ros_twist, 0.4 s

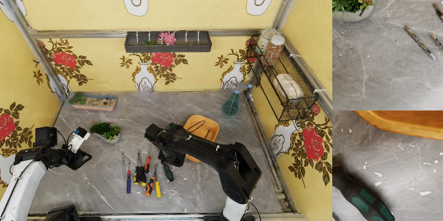R 231 -93 104, 12 -13 -98, -35 -93 8, 34. L 237 273 151, 43 -38 -82, -50 -85 13, 31. Camera -130 -63 889, 63 0 -77, -1 -100 -1

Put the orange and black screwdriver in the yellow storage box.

right_twist: {linear: {x: -0.089, y: 0.109, z: -0.003}, angular: {x: 0.05, y: -0.03, z: 0.12}}
right_gripper: {position: 0.033}
left_twist: {linear: {x: 0.001, y: 0.000, z: 0.000}, angular: {x: 0.00, y: 0.00, z: 0.00}}
left_gripper: {position: 0.032}
